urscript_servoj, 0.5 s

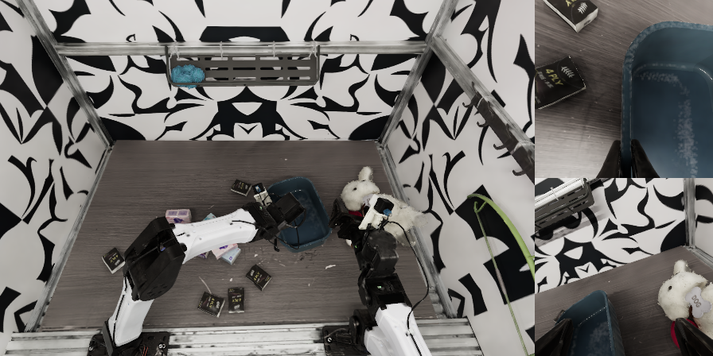R joints 5 32 15 9 3 21, 289 -293 214, 99 1 -13, -4 -94 -34, 87. L joints -58 121 95 -36 -26 -70, 333 -83 84, 60 -10 -79, 24 -93 30, 6. Camera -117 -31 879, 61 -4 -79, -4 -100 2
servoj([0.0812, 0.5534, 0.2690, 0.1632, 0.0604, 0.3665]) # right
rq_move(0) # right
servoj([-1.0130, 2.1179, 1.6499, -0.6197, -0.4602, -1.2273]) # left
rq_move(237) # left

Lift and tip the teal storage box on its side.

servoj([0.0945, 0.7219, 0.3050, 0.3103, 0.0188, 0.3751]) # right
servoj([-0.9007, 2.1891, 1.7664, -0.4137, -0.3834, -1.2990]) # left
rq_move(255) # left
